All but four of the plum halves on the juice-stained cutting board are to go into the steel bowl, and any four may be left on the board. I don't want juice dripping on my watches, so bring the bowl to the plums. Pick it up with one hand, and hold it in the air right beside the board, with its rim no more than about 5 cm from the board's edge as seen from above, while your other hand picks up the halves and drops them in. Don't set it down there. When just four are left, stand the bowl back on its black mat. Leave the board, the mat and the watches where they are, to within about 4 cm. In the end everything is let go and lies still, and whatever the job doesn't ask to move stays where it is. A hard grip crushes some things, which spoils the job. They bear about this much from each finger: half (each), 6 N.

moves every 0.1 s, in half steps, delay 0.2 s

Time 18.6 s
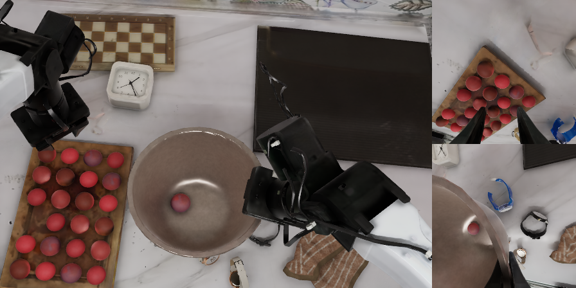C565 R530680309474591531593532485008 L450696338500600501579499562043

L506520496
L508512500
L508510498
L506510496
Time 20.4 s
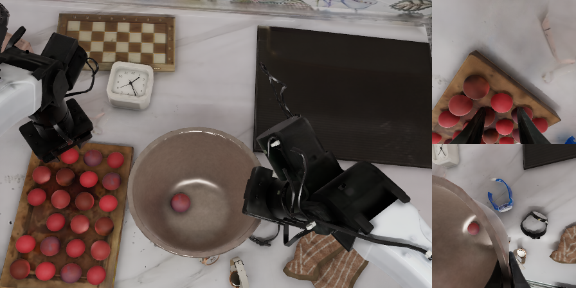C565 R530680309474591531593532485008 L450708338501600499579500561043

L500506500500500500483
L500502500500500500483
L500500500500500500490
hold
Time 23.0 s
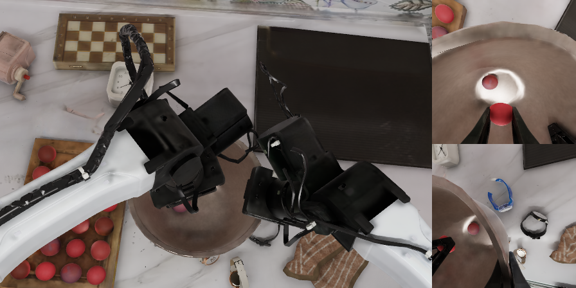C565 R530680309474591531593532485008 L505680312513598516592482536028

L503486514510496496500
L503484514510496496500
L501484512508496498500
L498486510508496498500
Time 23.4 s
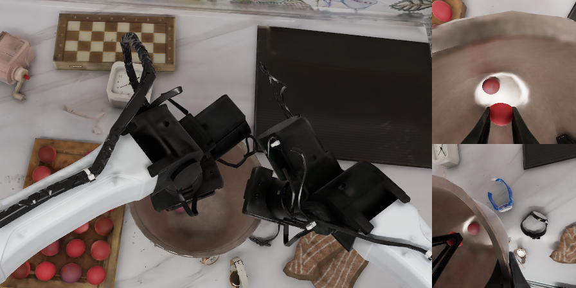C565 R530680309474591531593532485008 L505683312513598516592482536028

L498486508506496498500
L498486506506496498500
L498488504
L498488502
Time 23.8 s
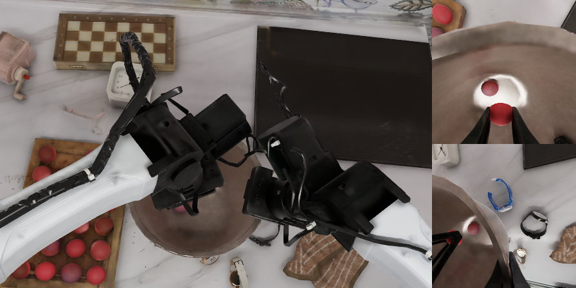C565 R530680309474591531593532485008 L505683313513598518591481536028

L500490500
L500492500
hold
hold
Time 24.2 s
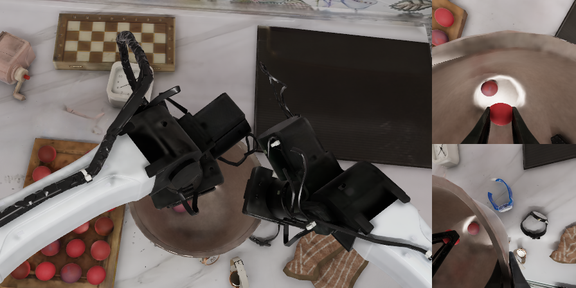C565 R530680309474591531593532485008 L505681313513597520591480537028

hold
hold
L500500498500500500521
L500500498500500500521
L500500498500500500513
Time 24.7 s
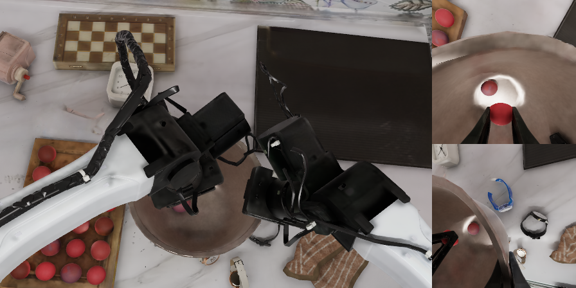C565 R530680309474591531593532485008 L505681313513597520591480537032

hold
hold
hold
L486478491494502504500
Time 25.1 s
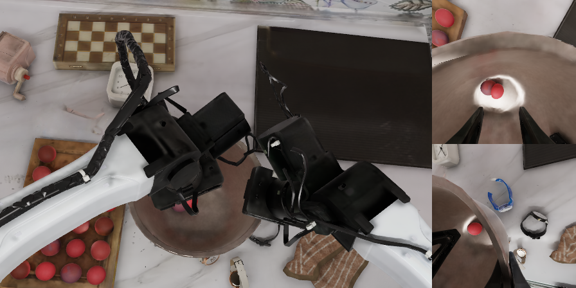C565 R530680309474591531593532485008 L505681313513597520591480537048

L473456483490502510500
L448424494488506511500
L422404512488508507500
L385434533486508507500
L364466546484508507500
L352492545482508509500
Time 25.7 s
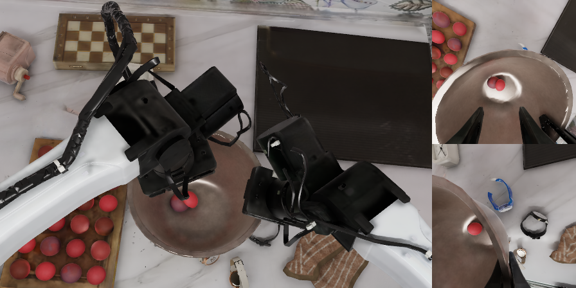C565 R530680309474591531593532485008 L499669316513597520591481538048

L354508541480510509500
L360532541480512509500
L366546546482510507500
L382574550486510505500
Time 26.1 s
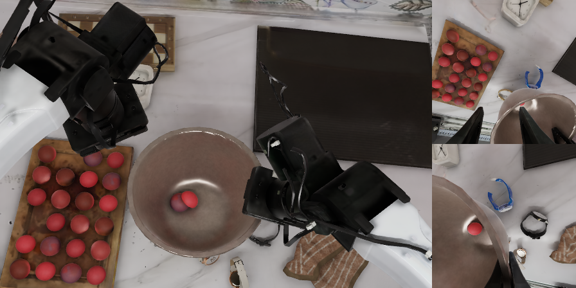C565 R530680309474591531593532485008 L474666327509598516590486542048

L397594557490508502500
L408620548488506503500
L416632544486506505500
L438636543488504503500
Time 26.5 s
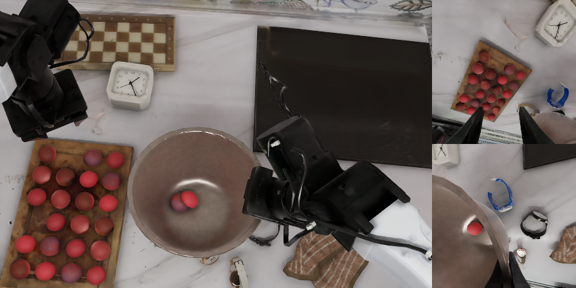C565 R530680309474591531593532485008 L452676334503600508589493545048

L456630546494502500500
L477602525494502500500
L486578503490502500500
L494550496490502500500
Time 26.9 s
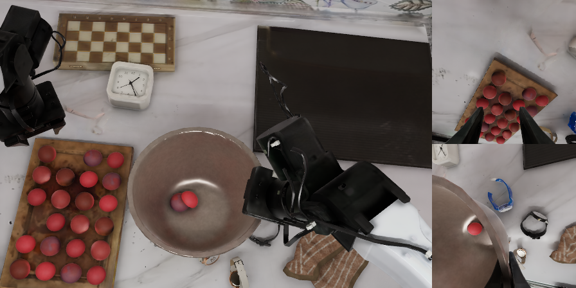C565 R530680309474591531593532485008 L442694338501600503588498547048

L496536496490502498500
L496530498492502498500
L496528496492502500500
L496528496490502500500
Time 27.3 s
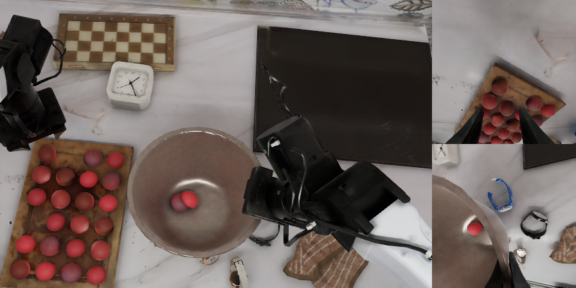C565 R530680309474591531593532485008 L441698338501600502588498547048

L496528494490502500500
L496524496492502498500
L496512496
hold
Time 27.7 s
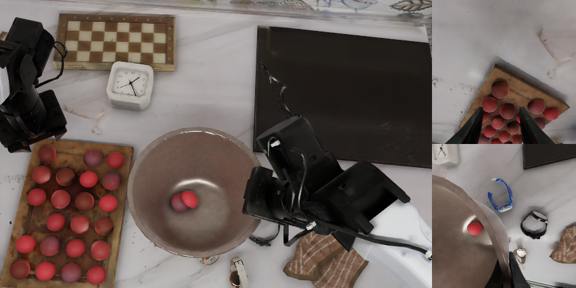C565 R530680309474591531593532485008 L441701338501600500589499546048

hold
L504500498
L504500498
hold
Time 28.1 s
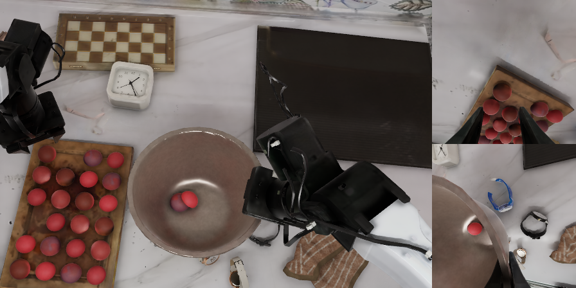C565 R530680309474591531593532485008 L440702338501600499589499546048

hold
hold
L502524508504500500500
L505548518508500500500
L503558512506500500500
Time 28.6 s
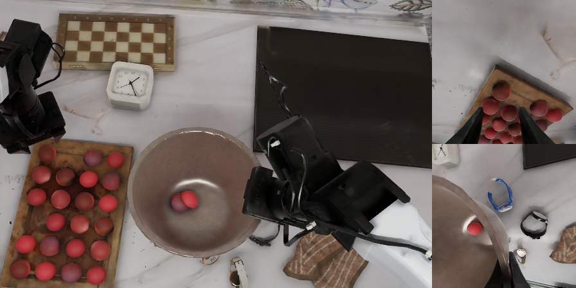C565 R530680309474591531593532485008 L440702338502600499589499546048

L502554510502500500500
L502534506
L502516504500500500500
L502506504502500500478
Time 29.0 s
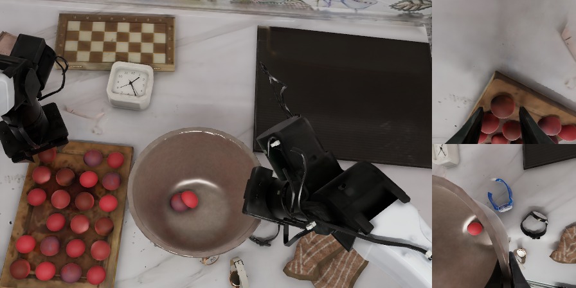C565 R530680309474591531593532485008 L440709337502600498589499546048

L502502504502500500478
L502502504502500500487
L502502504
L502502504
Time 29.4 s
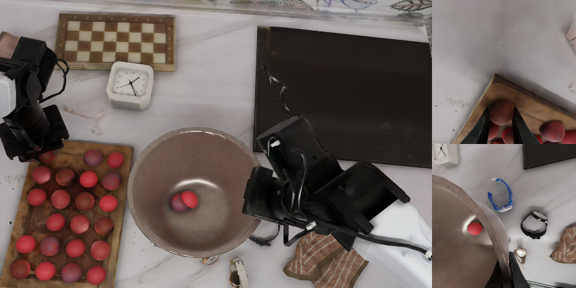C565 R530680309474591531593532485008 L440711337502600498589499546029

L502502504
L500480492496500502500
L497458480490500502500
L503420476490498502500
L509384478492498502500
L537352476502498498500
L558332465510496496500
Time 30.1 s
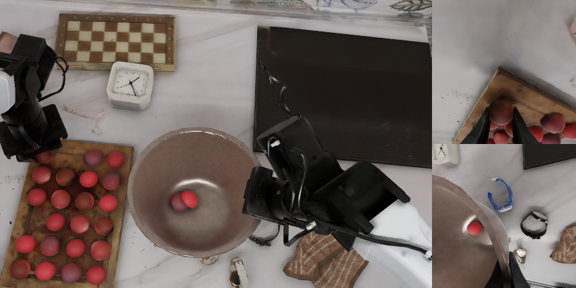C565 R530680309474591531593532485008 L440708336501600494589502546029

L580324452512498493500
L588326448512496493500
L598350447514494493500
L608372447516490493500
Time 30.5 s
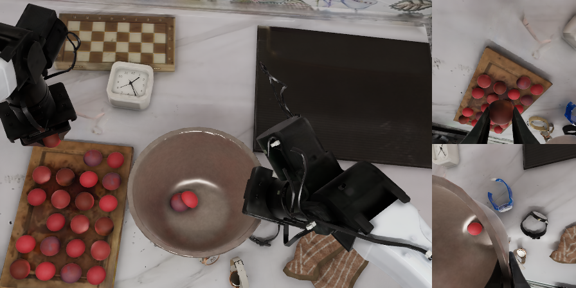C565 R530680309474591531593532485008 L450686335503600500590497544029

L625406442518490491500
L640426447522490489500
L642448447522490489500
L644458453526488489500
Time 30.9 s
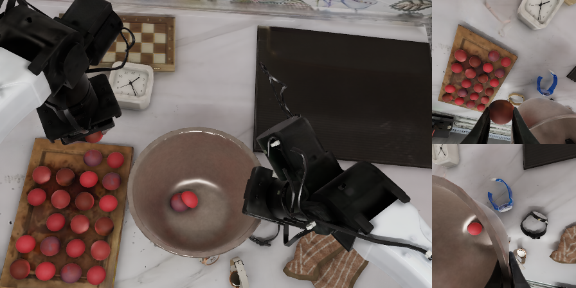C565 R530680309474591531593532485008 L471670328508599508590489542029

L644482463527490487500
L647506473525492485500
L612546495521494487500
L577572512517496487500
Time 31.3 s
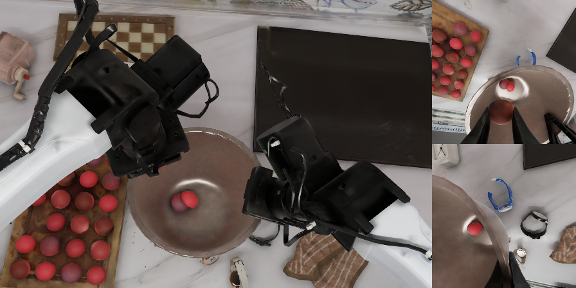C565 R530680309474591531593532485008 L495667316513598516591482538029

L525572511508494498500
L496554508504494504500
L498516508506496502500
L498500508508496500500
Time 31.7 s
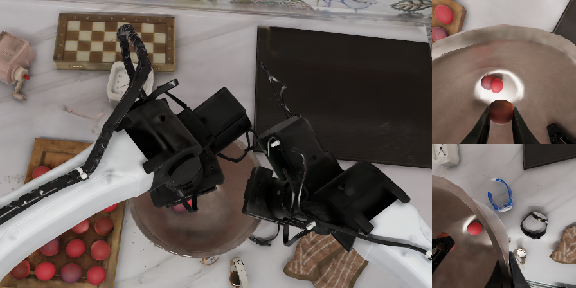C565 R530680309474591531593532485008 L505679312514598517591480536029

L500490510508496500500
L500490510508496500500
L500488508506496500500
L500488508506496500500
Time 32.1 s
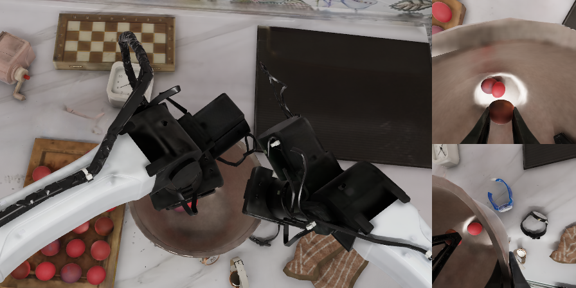C565 R530680309474591531593532485008 L505682312514598517591481536029

L500488506506498500500
L500488504
L502490504
L502490504
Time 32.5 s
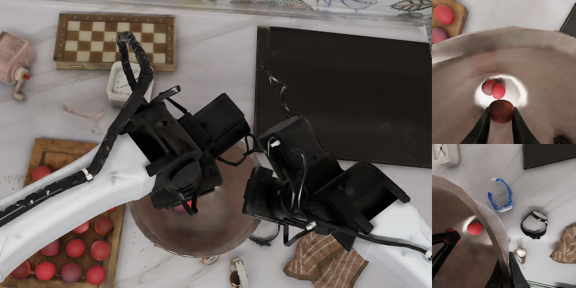C565 R530680309474591531593532485008 L504682313512598518591481537029

L502490502
L502490502
L504490500
L502490500
L502492500
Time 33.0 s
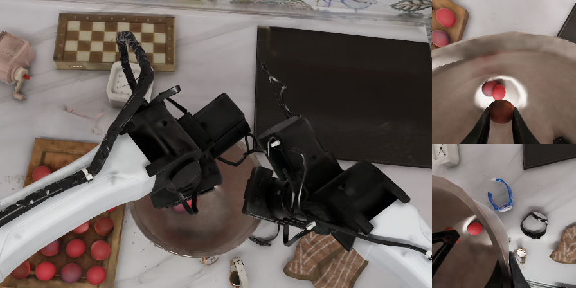C565 R530680309474591531593532485008 L504682314512597519591481538029

L500494500
L500494500
L500496498
hold
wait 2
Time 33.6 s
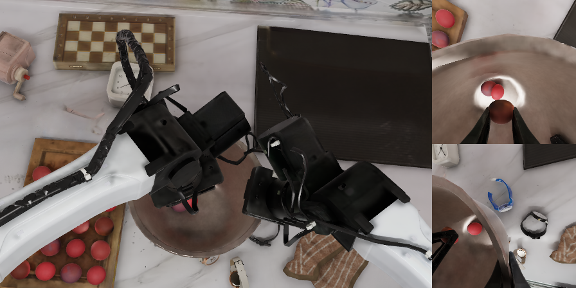C565 R530680309474591531593532485008 L505681314513597520591480537029

hold
hold
L500502500498500500519
L500502500498500500519
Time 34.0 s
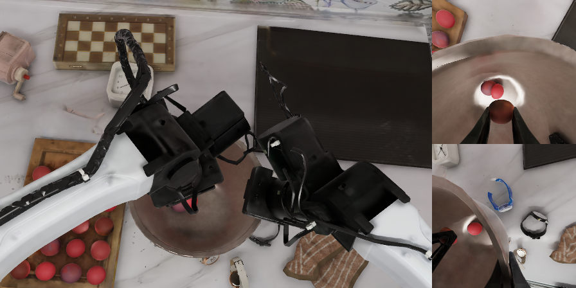C565 R530680309474591531593532485008 L505681314513597520591480537029

L500502498498500500512
hold
hold
hold
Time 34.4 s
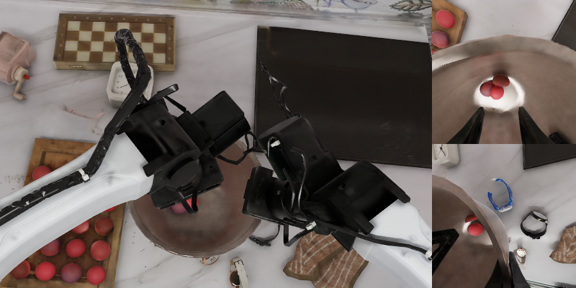C565 R530680309474591531593532485008 L505681314513597520591480537047

L488478491494500504500
L473454481490502510500
L441428489488500511500
L408422498484500511500
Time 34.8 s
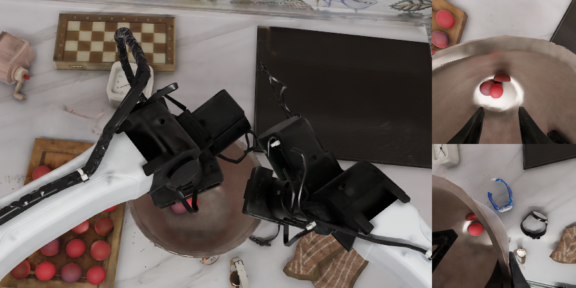C565 R530680309474591531593532485008 L505678314514597520590479537047

L367452518480496511500
L345472533482492509500
L337506534482492509500
L341534529480492511500
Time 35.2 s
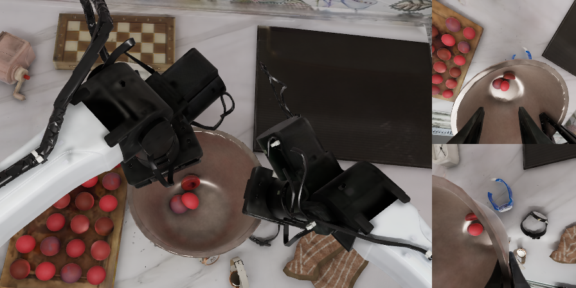C565 R530680309474591531593532485008 L493666318513598518589481541047

L361576533482492509500
L380600542486490507500
L399628531486488507500
L413640526486488507500
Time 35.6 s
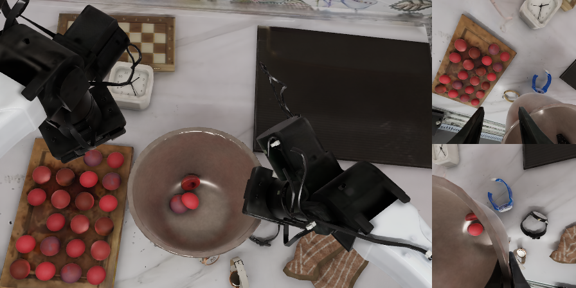C565 R530680309474591531593532485008 L467670324507599511585488552047

L439634527492490504500
L460626534496492500500
L477606517494496502500
L482590493486498505500
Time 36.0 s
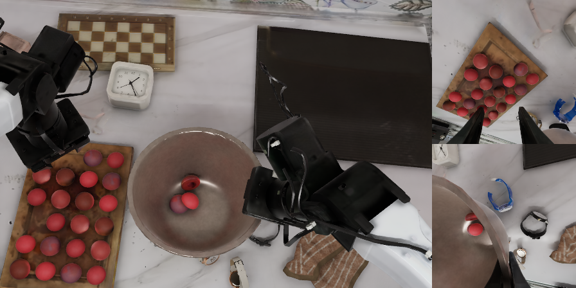C565 R530680309474591531593532485008 L454687327503600504580495559047

L487560485486500503500
L489540486490500502500
L490532490492500502500
L489532488490500502500
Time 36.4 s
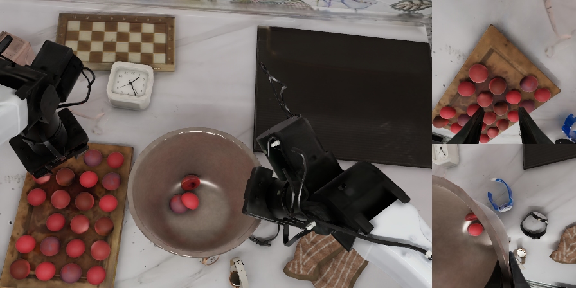C565 R530680309474591531593532485008 L451698328502600503579497561047

L489530486490500502500
L489530486490500502500
L489526488490500502500
L494520492492500502500
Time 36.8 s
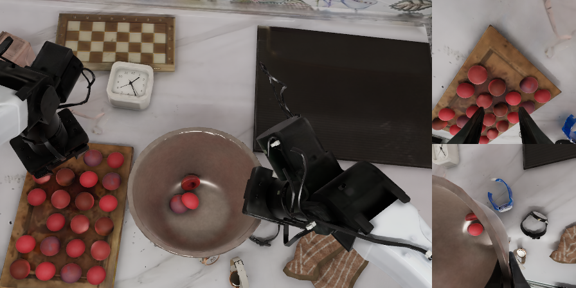C565 R530680309474591531593532485008 L451699328502600502579497561047

L498508496
hold
hold
hold
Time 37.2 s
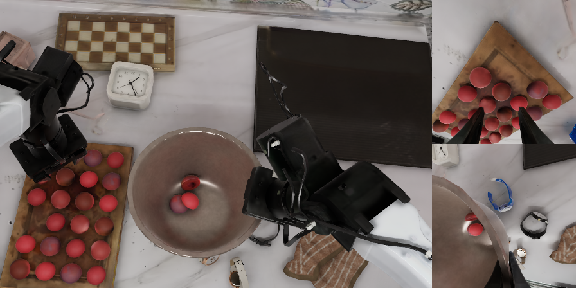C565 R530680309474591531593532485008 L450702327501600499579500561047

L504524508504500498500
L507548518510500498500
L505556512506500498500
L502552508502500500500
L502530506
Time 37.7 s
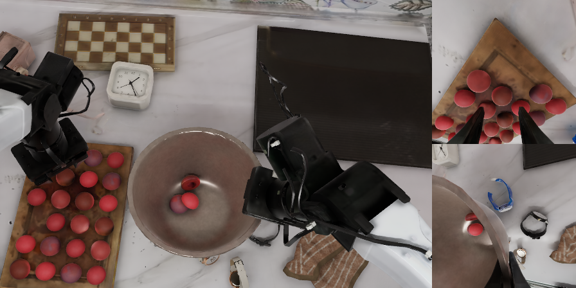C565 R530680309474591531593532485008 L450706327501600499579500561047

L502516502502500500500
L502506502502500500481
L502502504502500500481
L502500504502500500488
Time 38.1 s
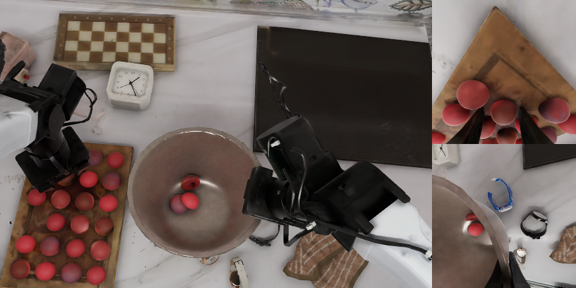C565 R530680309474591531593532485008 L450711326501600498579500561043

L502500504
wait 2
L498480490494500502500
L493458478490500502500
L499418476490500502500
L505382478492500502500
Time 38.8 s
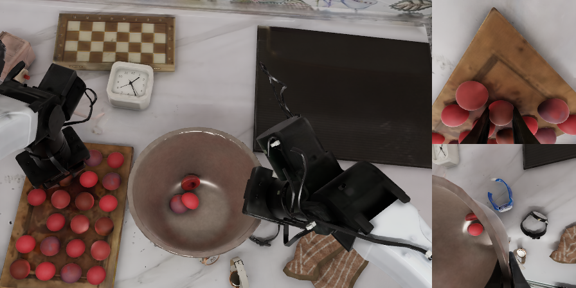C565 R530680309474591531593532485008 L450711326501600498579501561029

L527344479504506498500
L547322472510510496500
L566320461514514493500
L576328456514512493500
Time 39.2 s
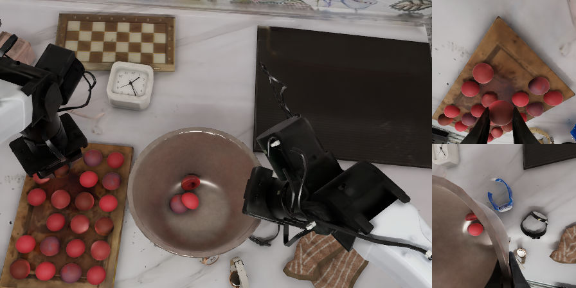C565 R530680309474591531593532485008 L450700326500600495579503561029

L596358455516508493500
L616382457518506491500
L638420458522506491500
L653448465524506489500
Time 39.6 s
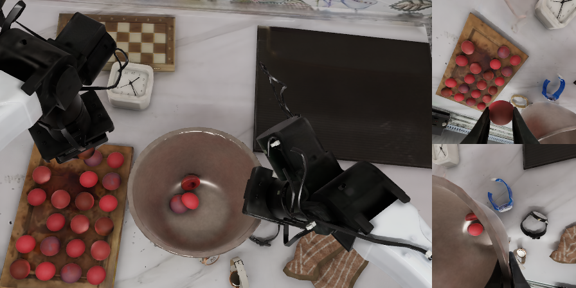C565 R530680309474591531593532485008 L467672323506599508586491551029

L655494471522504491500
L657522481524504489500
L618550496521502487500
L583566512519500485500
